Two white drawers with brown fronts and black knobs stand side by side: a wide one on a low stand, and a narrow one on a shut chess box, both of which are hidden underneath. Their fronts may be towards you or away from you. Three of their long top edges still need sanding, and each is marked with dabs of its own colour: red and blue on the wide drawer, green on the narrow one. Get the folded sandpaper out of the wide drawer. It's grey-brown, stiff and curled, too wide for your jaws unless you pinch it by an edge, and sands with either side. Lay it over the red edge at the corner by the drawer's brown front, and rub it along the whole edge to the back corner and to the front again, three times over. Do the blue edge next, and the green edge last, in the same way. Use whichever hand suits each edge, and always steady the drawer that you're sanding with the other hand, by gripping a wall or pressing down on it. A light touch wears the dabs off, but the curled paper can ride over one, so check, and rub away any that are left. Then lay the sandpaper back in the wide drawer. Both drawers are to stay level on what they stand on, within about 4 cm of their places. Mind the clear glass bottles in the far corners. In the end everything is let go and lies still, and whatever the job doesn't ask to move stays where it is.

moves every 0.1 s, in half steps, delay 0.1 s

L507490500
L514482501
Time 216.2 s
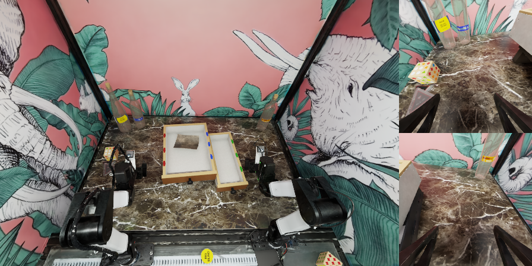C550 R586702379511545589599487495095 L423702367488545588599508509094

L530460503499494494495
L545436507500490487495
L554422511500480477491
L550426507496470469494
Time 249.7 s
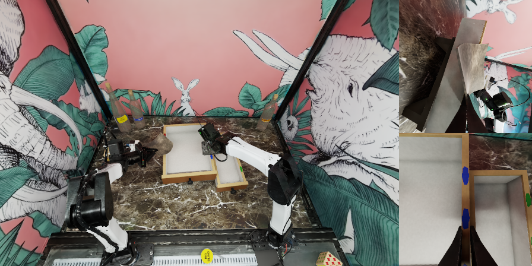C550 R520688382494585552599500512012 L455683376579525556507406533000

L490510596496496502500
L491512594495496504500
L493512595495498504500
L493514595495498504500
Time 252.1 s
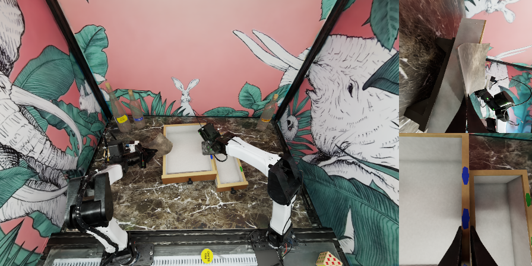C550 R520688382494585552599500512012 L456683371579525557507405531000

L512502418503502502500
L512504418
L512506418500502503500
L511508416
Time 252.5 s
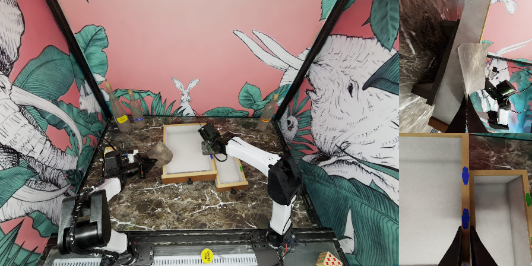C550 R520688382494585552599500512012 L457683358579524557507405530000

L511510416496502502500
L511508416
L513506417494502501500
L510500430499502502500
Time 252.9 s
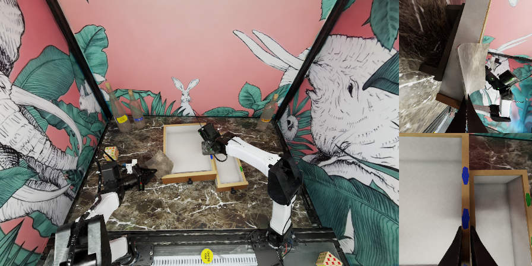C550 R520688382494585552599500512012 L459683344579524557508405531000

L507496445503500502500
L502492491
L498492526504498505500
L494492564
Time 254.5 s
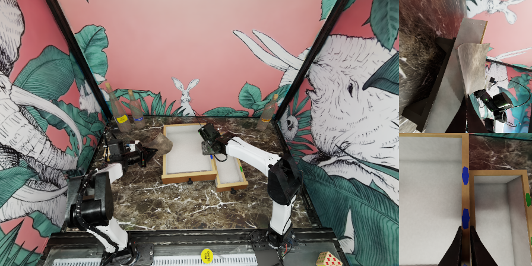C550 R520688382494585552599500512012 L455683376579525556506406534000

L490510596
L493512592
L493512592496496502500
L493512592495496504500
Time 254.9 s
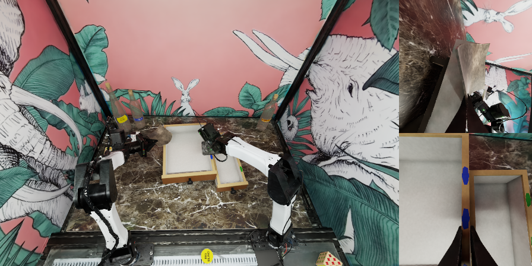C550 R520688382494585552599500512012 L453683390579525556507406533000

L494510588495496504500
L497512563495498504500
L499510552498498503500
L499508547
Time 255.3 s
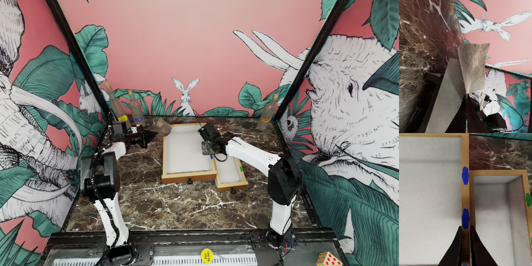C550 R520688382494585552599500512012 L451683402579526556507406534000

L500504550
L501502546502498504500
L502504537
L501504531
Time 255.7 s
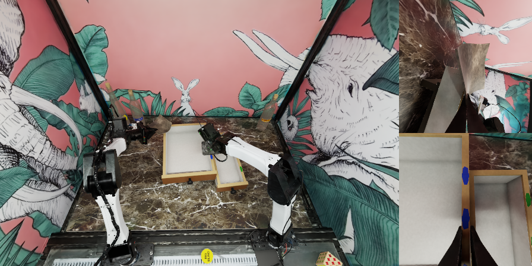C550 R520688382494585552599500512012 L450681407579525556507406533000

L501504528502498504500
L502500527
L502500527505498504500
L502498527505498504500
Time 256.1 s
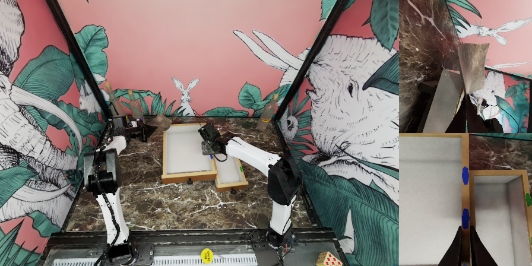C550 R520688382494585552599500512012 L450680409579525556507406532000

L502504524
L503506520
L504508518
L502508517
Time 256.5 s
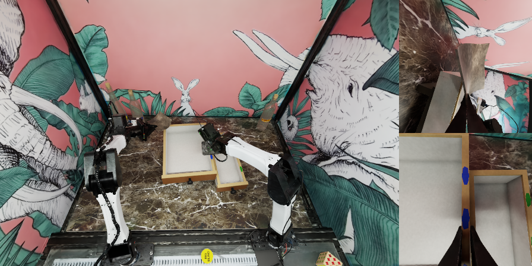C550 R520688382494585552599500512012 L450679411579524556507405531000

L502508517
L502508517
L505508514
L504506508
L501502506
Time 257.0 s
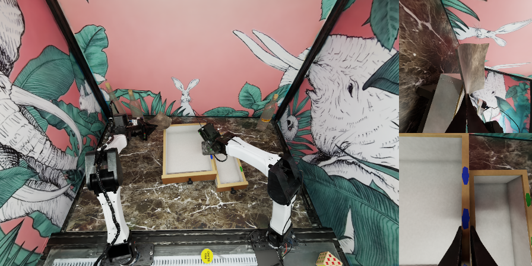C550 R520688382494585552599500512012 L450680412578525557508405531000

L498498503
L498498503
hold
hold
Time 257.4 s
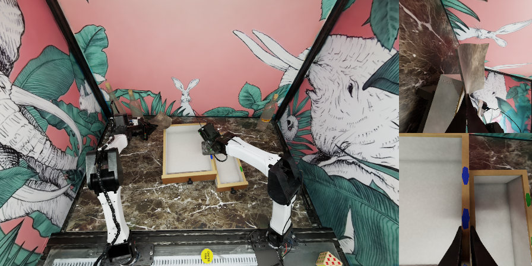C550 R520688382494585552599500512012 L450680413578525557508405531000

L498502489506500502500
L498504476510500503500
L503508447510500503500
L508498420510502503500
L511490413506502502500
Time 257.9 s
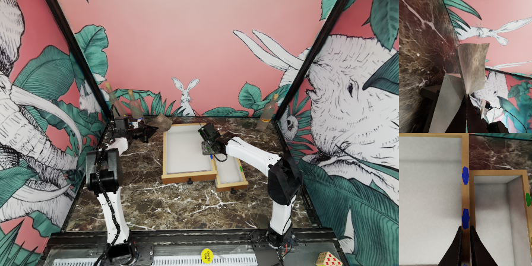C550 R520688382494585552599500512012 L451683409578524558509404528000

L511492410
L507494408
L507496405
L508496400
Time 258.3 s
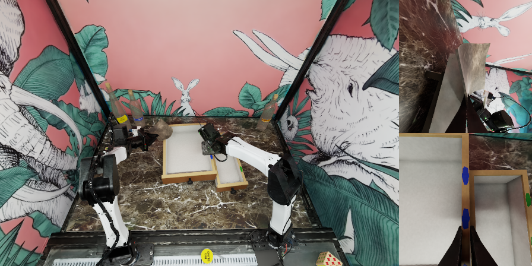C550 R520688382494585552599500512012 L453683396578524558509404527000

L511498400
L511498400500502500500
L511502400498504499500
L509504399497504498500
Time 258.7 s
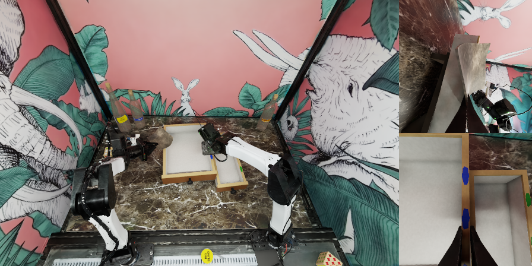C550 R520688382494585552599500512012 L455683382577524559510404527000

L510506397
L514508392494504498500
L517510392494504498500
L517514392492504497500
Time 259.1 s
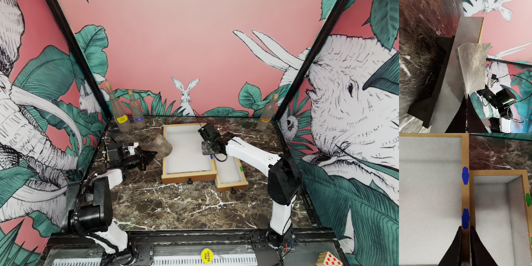C550 R520688382494585552599500512012 L456683368577524559509404527000

L517516392491504496500
L516516389491504496500
L517518392488504496500
L518516393488506496500
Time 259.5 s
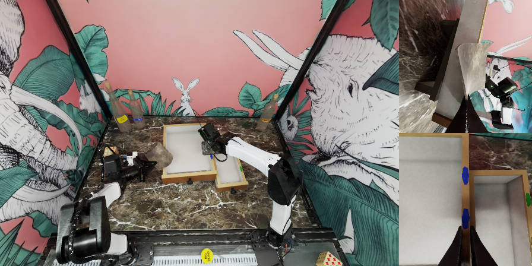C550 R520688382494585552599500512012 L457683354577524559509404527000

L518514393488506496500
L516510406494504495500
L514504422498502496500
L509500469
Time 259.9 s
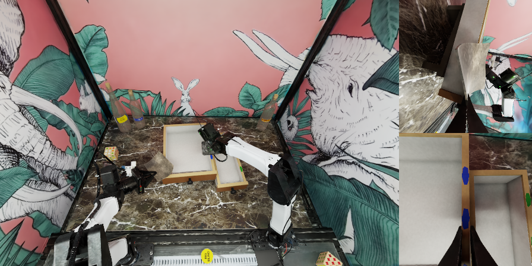C550 R520688382494585552599500512012 L459683342577525558509405529000

L505496506498500499500
L500498543
L495494569
L493494575
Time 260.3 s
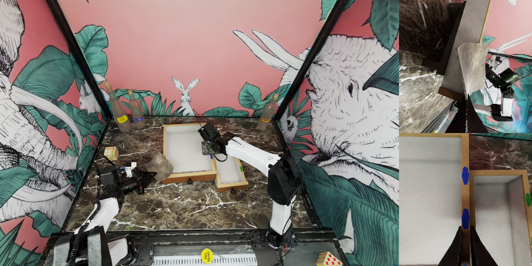C550 R520688382494585552599500512012 L459683344578525558508405530000

L491496578502498501500
L491498581
L491500581500498500500
L492504580497498500500
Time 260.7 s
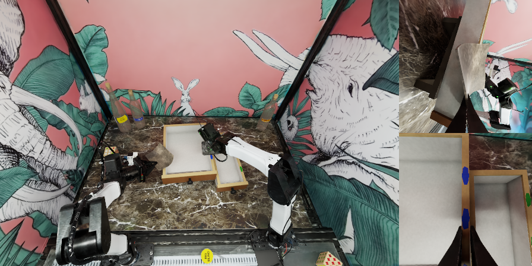C550 R520688382494585552599500512012 L457683358578525557508405531000

L492508580496498499500
L493512575494498498500
L494514574491498498500
L494516574491498498500
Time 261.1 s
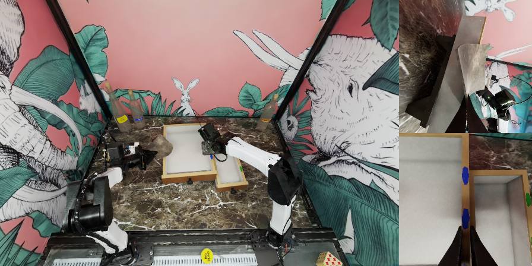C550 R520688382494585552599500512012 L456683372578525557508405530000

L494518571488498499500
L494518571488498499500
L494520571487500498500
L495522569487500498500
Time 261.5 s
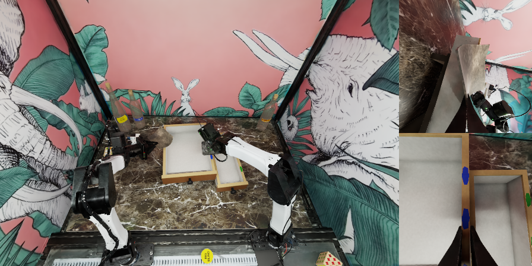C550 R520688382494585552599500512012 L454683387578525558508405530000

L495522569487500498500
L495524569487498498500
L496524568486498499500
L495524566486498499500
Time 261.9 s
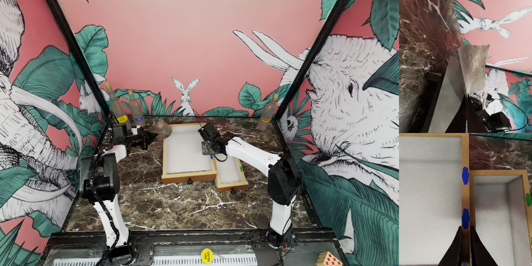C550 R520688382494585552599500512012 L452683401578525558508405529000

L496526565484500498500
L497522550488500499500
L500520533491500498500
L501502496500500500500
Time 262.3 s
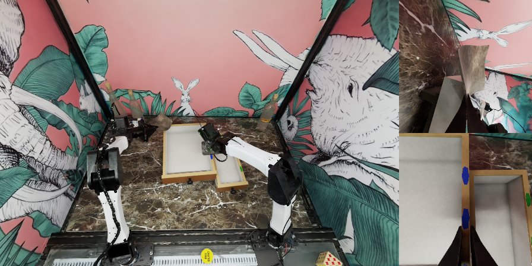C550 R520688382494585552599500512012 L450683413578525558509405529000

L499482472507500500500
L503486440506500502500
L509488412
L512492408
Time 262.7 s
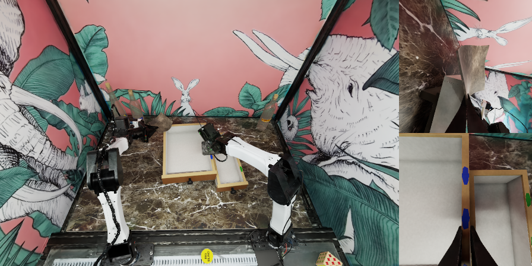C550 R520688382494585552599500512012 L451683410578524558509404527000

L510492407
L507494408
L507496405
L507498402
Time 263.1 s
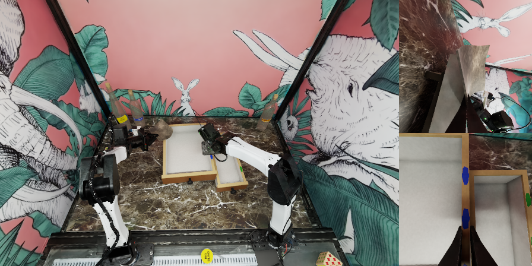C550 R520688382494585552599500512012 L453683396578524558509404527000

L508498400
L511500400
L512502398498504499500
L512504398
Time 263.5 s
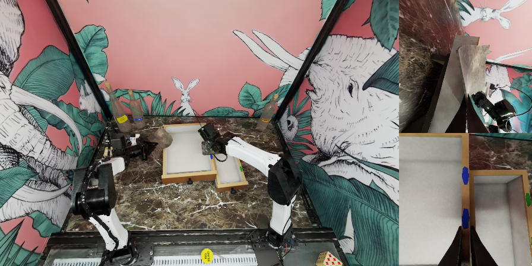C550 R520688382494585552599500512012 L454683382577524559509404527000

L511506396497504498500
L514510392494504498500
L515512391492504497500
L517514392492506497500
